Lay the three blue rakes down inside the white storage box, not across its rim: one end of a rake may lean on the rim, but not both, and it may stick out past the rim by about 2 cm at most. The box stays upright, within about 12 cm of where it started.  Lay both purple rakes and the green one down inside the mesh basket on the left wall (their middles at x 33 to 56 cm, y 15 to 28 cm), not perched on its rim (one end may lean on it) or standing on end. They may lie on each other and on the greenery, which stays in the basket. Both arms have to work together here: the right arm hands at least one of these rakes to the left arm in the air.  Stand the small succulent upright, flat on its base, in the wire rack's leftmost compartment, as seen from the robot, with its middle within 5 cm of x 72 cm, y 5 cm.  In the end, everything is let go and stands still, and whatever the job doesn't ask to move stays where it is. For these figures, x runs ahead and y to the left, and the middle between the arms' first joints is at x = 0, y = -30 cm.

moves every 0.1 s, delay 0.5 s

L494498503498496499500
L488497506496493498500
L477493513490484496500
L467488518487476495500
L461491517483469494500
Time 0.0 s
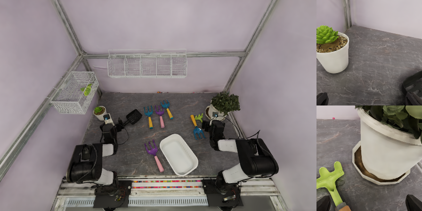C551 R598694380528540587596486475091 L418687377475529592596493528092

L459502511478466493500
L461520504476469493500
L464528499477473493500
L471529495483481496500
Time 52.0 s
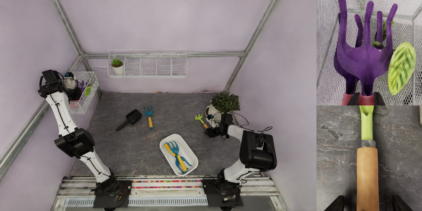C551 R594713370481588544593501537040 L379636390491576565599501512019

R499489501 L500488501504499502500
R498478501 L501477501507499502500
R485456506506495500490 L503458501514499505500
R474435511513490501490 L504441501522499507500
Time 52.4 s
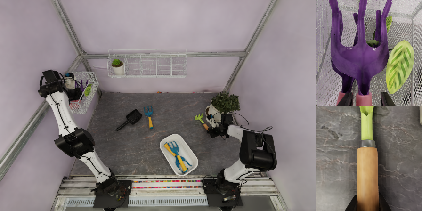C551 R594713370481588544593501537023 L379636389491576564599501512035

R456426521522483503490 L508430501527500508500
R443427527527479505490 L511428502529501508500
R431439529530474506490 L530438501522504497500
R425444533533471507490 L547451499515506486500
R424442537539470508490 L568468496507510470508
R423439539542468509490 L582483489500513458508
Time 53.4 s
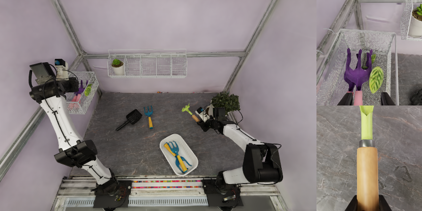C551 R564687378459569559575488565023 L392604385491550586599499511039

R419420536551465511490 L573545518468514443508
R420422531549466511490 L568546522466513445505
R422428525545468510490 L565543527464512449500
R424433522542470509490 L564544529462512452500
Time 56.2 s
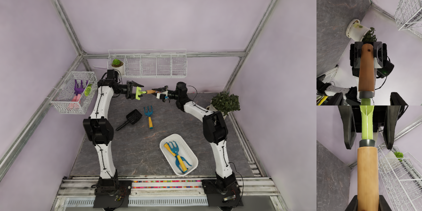C551 R487644407402496521515417554023 L473638399593530521515417553057

hold
hold
L509505503
L518509506501500499500
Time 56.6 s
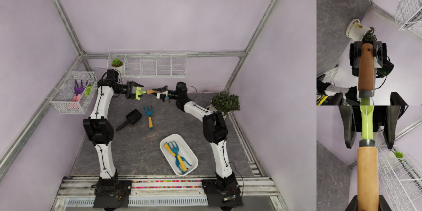C551 R487644407402496521515417554023 L473638399593530521515417554057

L528514508
L535511507
L533499506505500500500
L526491506507499501500
L514487505507498501500
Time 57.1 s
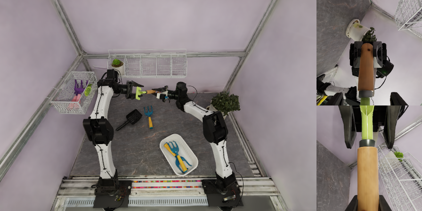C551 R487644407402496521515417554022 L473640400593530521514418555057

L506489503505497501500
L501491501504497501500
L501492499503497502500
L501492498503498502500
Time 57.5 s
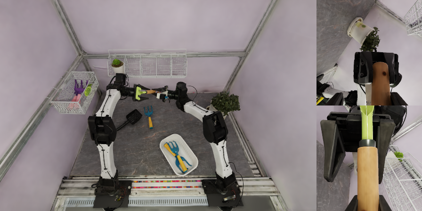C551 R487644407402496521515417554022 L485647402594529517515419557057

L501491498503498502500
L500491498503498501500
L500493498503499501500
L500496499
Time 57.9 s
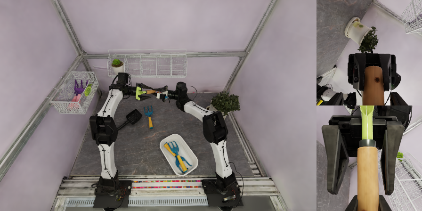C551 R487644407402496521515417554022 L486646403594528518514418556057

hold
hold
hold
L500501500500500500460
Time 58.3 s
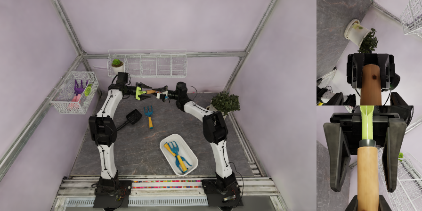C551 R487644407402496521515417554022 L485644403593529521514417554057

L500501500500500500460
L500501500500500500462
L500501500500500500478
L500501500500500500478
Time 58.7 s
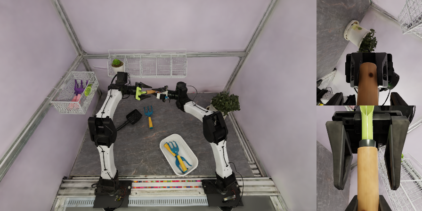C551 R487644407402496521515417554022 L485644403593530521514417554057

L500501500500500500478
R500501500499501500530
R500500500499501500530
R500500500499501500525
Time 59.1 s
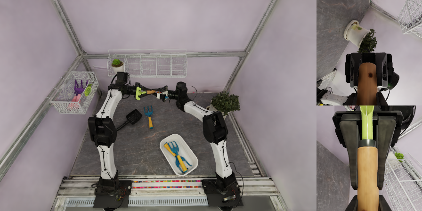C551 R487644406402496521515417554022 L485644403593529521514417553023

hold
L500498500
L500498500
L500498500
R511503496 L490493497
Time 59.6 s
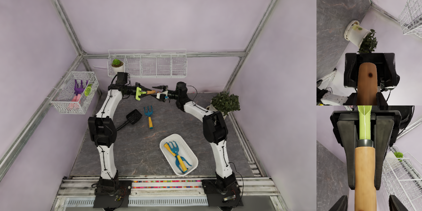C551 R487644407402496522515417554051 L485645403593530521514417554023

R522504493 L481489495
R530510486498502500500 L463473489509498503490
R538505482499505502500 L447458486518496506490
R526510478489515503500 L436441482531493512490
R510515478482524504500 L436430477539492518490
R495515483475533505500 L441430475543491525490
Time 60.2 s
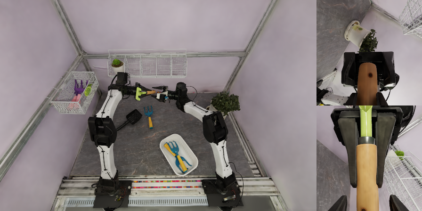C551 R488649407403499523514419557051 L484645402593530521515417554023

R485514487472538505500 L443435478544489530490
R484514495469542505505 L443444483541488535490
R490518500466546504505 L440451488539486538490
R496524503463548503505 L437455492536485542490
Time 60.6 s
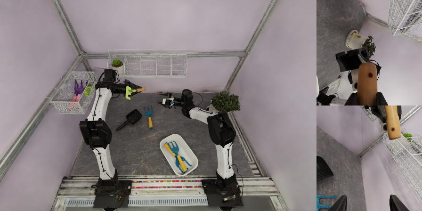C551 R499660401407505535521429567052 L465631400587532537519408535023

R499528502461549502500 L436459492533483544490
R498525502462549503500 L429463497530482547490
R497530501461549502500 L423470502527481549490
R498549497459548500500 L415482511523481551490
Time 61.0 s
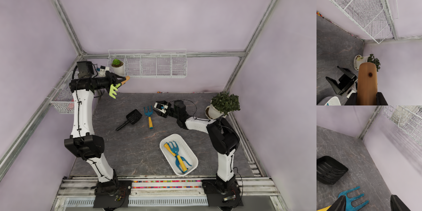C551 R490668395423520561546452575056 L447607393571533563546411494023

R501566492456546498500 L409498524518480551490
R506568489461540496500 L407512535513480549490
R508562487466534495500 L406516541511480547490
R512551488477523495500 L415513539508482541490
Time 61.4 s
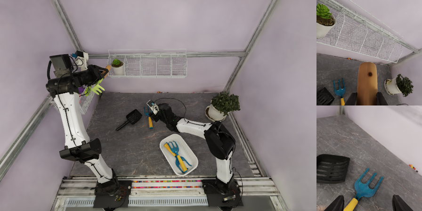C551 R485673394452543576578481560058 L426590388542530586581445479023

R511541490486514495500 L423507535508485536490
R510527490493507496500 L440502527506488527490
R504515495497503497500 L454499520505491521490
R501509497 L471496514504494513490
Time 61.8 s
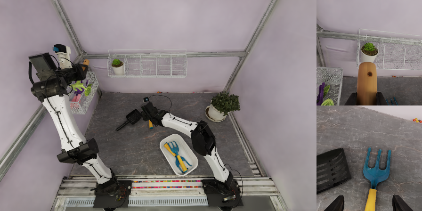C551 R481689394479570568596500529058 L402590393511528595599491491023

R500508498 L481494510504497509490
R500508498 L487494507503498506490
R499508498 L489497506503498504490
R499507498 L489500507502498502490
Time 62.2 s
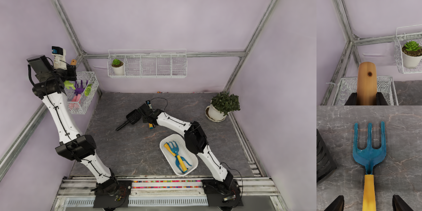C551 R484697392488578562598501518058 L384594401492525596598518503023

R498505499 L489503507
R499501499 L491505507
L493504505
R499496501 L497500502
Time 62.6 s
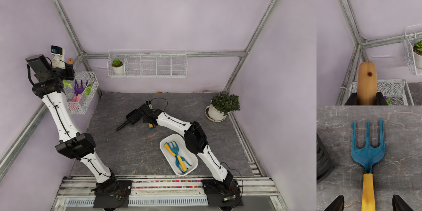C551 R484698392490578562599500517058 L382592401490522597597525505023

R499496502 L500495499
R499496501 L501494498
R499497501 L501496498
hold
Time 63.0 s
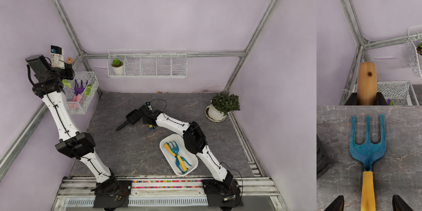C551 R484700391491579561598498517058 L379594403489522597597525506023

hold
hold
hold
R498508505 L504510497497500499490
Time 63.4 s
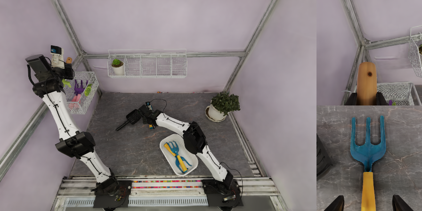C551 R484699391491579561599498517058 L379593403488521597596526506023

R497518510 L507519496494500498490
R496529514 L508535494490501497490
R497538517 L510541492488501497490
R497535515 L508547493485501497490
R499527515 L506548495484501497490
R499512512 L503551496481501497490
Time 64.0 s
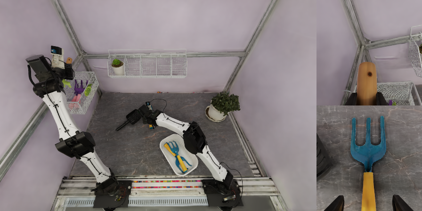C551 R483700392490578562598499517058 L379597404488525596597524506023

R498503510501499504500 L502558496478501495490
R497500507501499503500 L502557498479501495490
R499501505 L502556500481501495490
R500502504 L503546500485502496490
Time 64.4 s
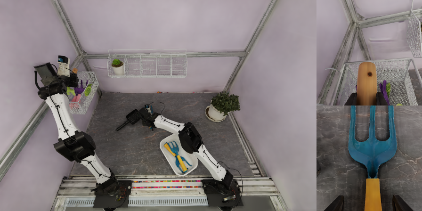C551 R482712394492579560598496518058 L378611402488538592598521504023

R500502504 L505537500488502496490
R500503503 L506529500491502497490
R500503502 L506525501492502497490
R500503501 L506521501494502497490
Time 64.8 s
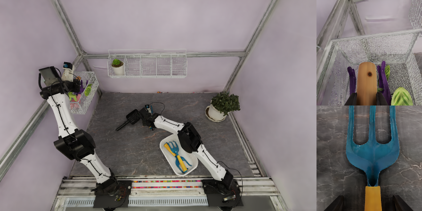C551 R482712396491578562598497518058 L377625401489553584598518501023

R500503500 L506518501495502497490
R500503499 L506517501495501497490
L506515501495501497490
L505514501496501497490
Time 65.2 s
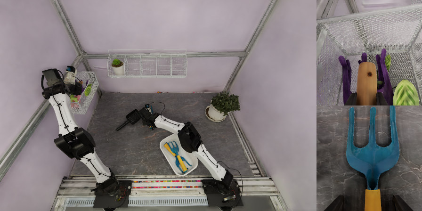C551 R482712397490578562598499518058 L377629401490558581598518500023

L503512500496501498490
L501510500497500498490
L500504500
L500503500
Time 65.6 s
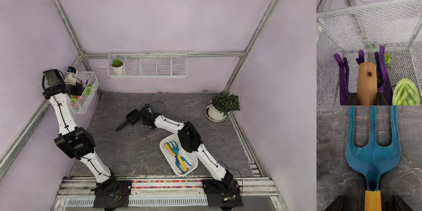C551 R482712397490578561598499518058 L378631401491559580598517499023

L500503500
L500503500
L500502500
L500502500
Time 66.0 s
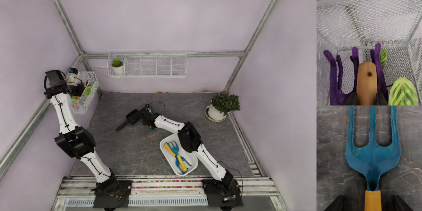C551 R482712397490578561598499518058 L379633401492561579599516498023

L500502499
L501502499
L501502499
L501502499
L501502499
R500500500500500500460 L501502499499500500518
R500500500500500500460 L501502499499500500518
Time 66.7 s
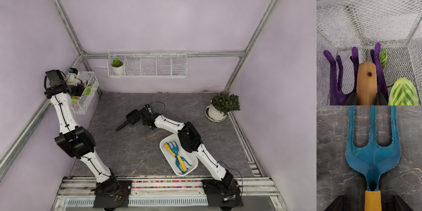C551 R482712397490578561598499518058 L378633401492561579599516498023

R500500500500500500460 L500502499500500500516
R500500500500500500479 L500502499
R500500500500500500480 L500502499
R500500500500500500480 L500502499
R500500500500500500480 L500502499
R501490499 L501492499501500500500
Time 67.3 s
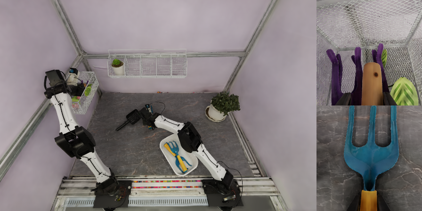C551 R482712397490578561598499518020 L378633402492561579599516498039

R501479498 L502482499504500501500
R507458490501498500490 L504464498509500502500
R513437482502497501490 L505446499515500504500
R526424466504495502490 L507429499521500505500
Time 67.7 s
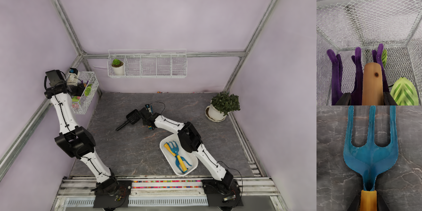C551 R482712397490578561598499518019 L378633402492561579599516498039

R531414456507493505490 L509413500526501507500
R533420446509490508490 L523408496526503508500
R530431444511488510490 L537407492525504509500
R531447441511488509490 L560423485519509507500
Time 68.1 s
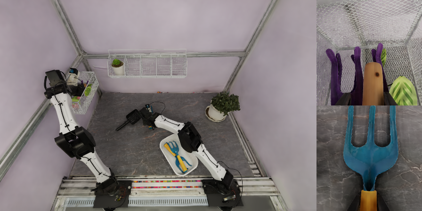C551 R484711395492580560598496519019 L379633401492561578599515498039

R531457441511488509490 L573441480514513506500
R532462441512488509490 L581466477507517503500
R534464441512488509490 L586482478503520502500
R535466441512488510490 L577497478501520502500
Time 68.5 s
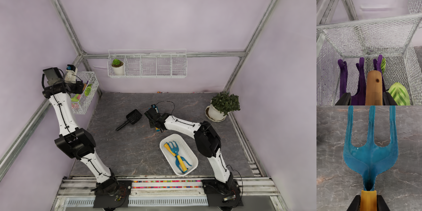C551 R499692377487578561596496526019 L382623401492554584599516499039

R537469441511489509490 L571507479500521503500
R537474443510491508490 L567514480500522503500
R538479444509493506490 L565515481501522502500
R537491451507495503490 L562516483503521502500
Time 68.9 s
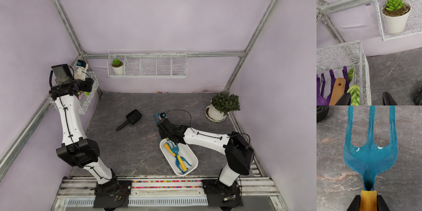C551 R513686355477574563592497538019 L407616396504551586597519484039

R537501457505498501490 L561514486505520501500
R529511473503501500490 L553507490508517501500
R522515485502504500490 L545500495510514500500
R514510496501505500490 L532489500513510500500
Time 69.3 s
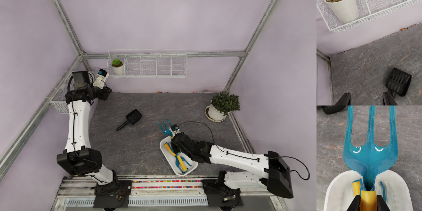C551 R524679335462565565586500550019 L430631389522562575591514461039

R509502500501504502490 L523482503514507499500
R505495502501503503490 L513473506515504499500
R504494501501503503490 L506468508515502499500
R503495501501503503490 L503465508514501499500
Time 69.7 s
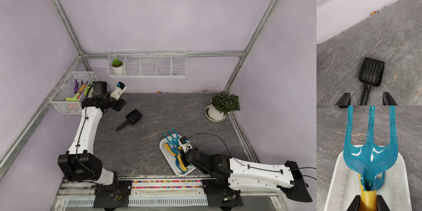C551 R532681323458563565583498555019 L449647382535570562582509444039

R503495502501503503490 L502466507514501499500
R502495501501502503490 L502467506513501499500
R502497500 L502467506513501499500
L502470506512501499500
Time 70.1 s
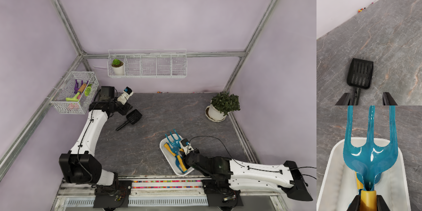C551 R533683322460564566584497554019 L454651381538570560579509439039

L502477505509501499500
R500502499 L502485504505501499500
L502492503
L501497501
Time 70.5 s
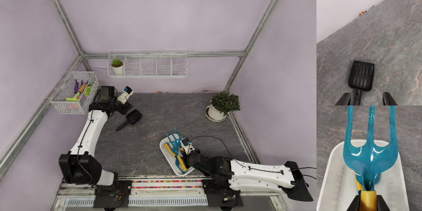C551 R534682323460562567586500552019 L454648381539567563579511440039

hold
L500503500
L500503500
L500503500
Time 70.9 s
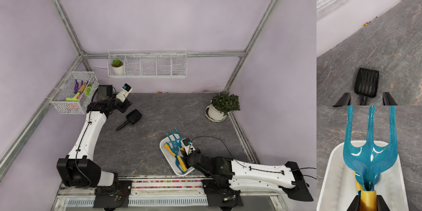C551 R534682323460562568586500552019 L454642382539562568579516441039

L499503500
L499503500
L500503500
L500503500
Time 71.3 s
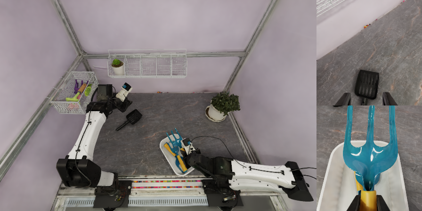C551 R534682323460562568586500552019 L454641382540561568579516440039

L499503500
R501511499 L499503500
R502521497499500499490 L499503500
R502532496498500499490 L500502500
R500535495498500501490
R496530498497501502490
R493525499495501502490
R489517502495500504490
R490516502494500504490
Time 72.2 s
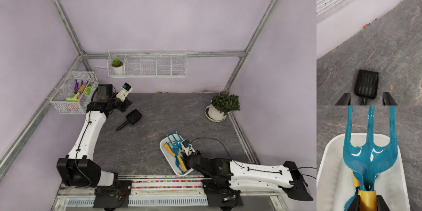C551 R536689322463565566585496552019 L455642382540562568579515440039

R492509502495500504490
R491502501497499504490
R492497500498499505490
R493497501499499504490
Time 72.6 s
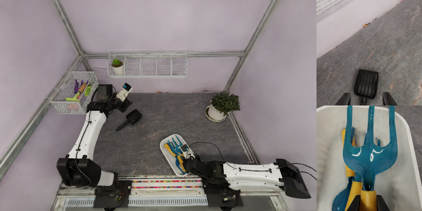C551 R537701320466569564585494552019 L454642382540562568579515440039

R495497501499500503490
R496498501499500503490
R497498501
R497498500
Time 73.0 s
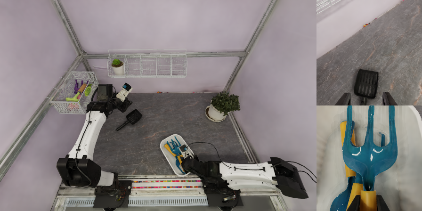C551 R536703321466571562585496552019 L455642382540562568579515440039

R498499500
hold
hold
hold
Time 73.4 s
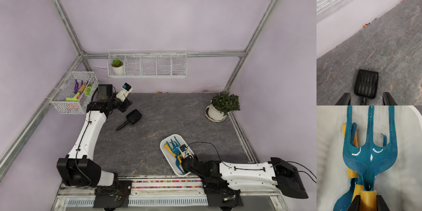C551 R535703321464571561585498552019 L454642382540562568579515440039

hold
R500499500500500500518
R500499500500500500518
R500499500500500500516
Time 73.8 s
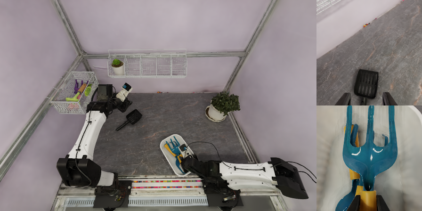C551 R535703321464570561585499552019 L455642382540562568579515440039

hold
hold
hold
R502491497
R504482494
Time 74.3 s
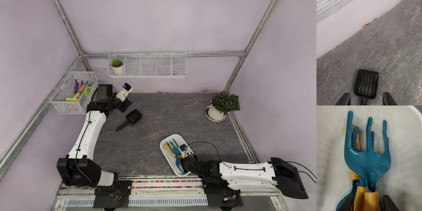C551 R535703321463570561585499552036 L455642382540562568579515440039

R506462492500502500500
R508446490500503499500
R512442497500506496500
R518447504500508493500
R524468511500508491500
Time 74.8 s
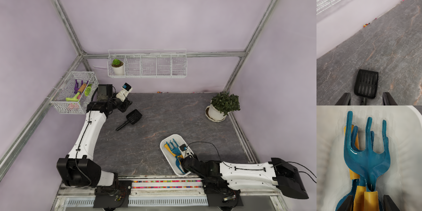C551 R535701321463570561585500552036 L454642382540562568579515440039

R525483514499506490500
R523502513499504491500
R516510509499501493500
R508509502500498495500
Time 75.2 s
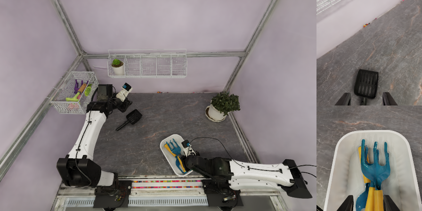C551 R533680319459567562586506550036 L454642382540562568579515440039

R504510499500497496500
R502508498500497496500
R501506498500498497500
R501505499
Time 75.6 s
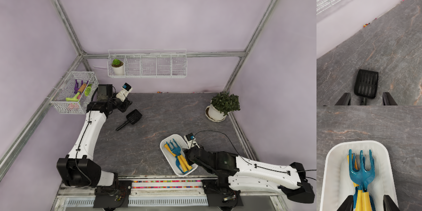C551 R539675324468569565590502543036 L454642382540562568579515440039

R501505499
R501505499
R500504499
hold
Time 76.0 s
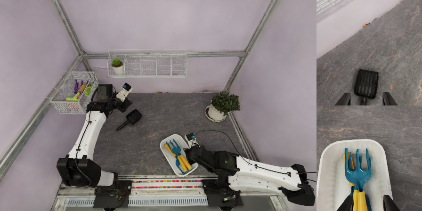C551 R540676324468569565590501543036 L454642382540562568579515440039

hold
hold
hold
hold
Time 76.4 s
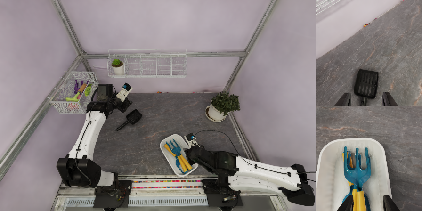C551 R540677324469570564590499544036 L454642382540562568579515440039

hold
hold
hold
hold
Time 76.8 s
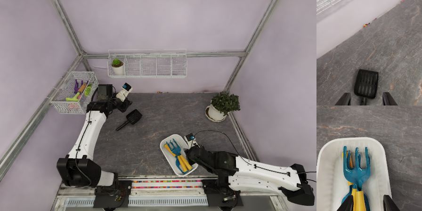C551 R540678324469570564590499544036 L454642382540562568579515440039

hold
hold
hold
hold
